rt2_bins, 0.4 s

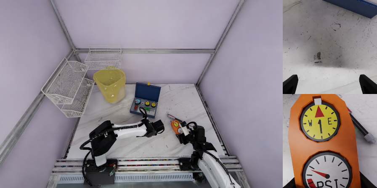R 199 -256 35, 62 27 -73, 43 -90 3, 70. L 209 17 71, 42 6 -91, 9 -100 -2, 93. Camera -128 64 901, 64 -2 -77, -2 -100 2

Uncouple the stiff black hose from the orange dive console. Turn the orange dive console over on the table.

0 128 128 127 128 128 128 159 128 128 128 128 128 128 1
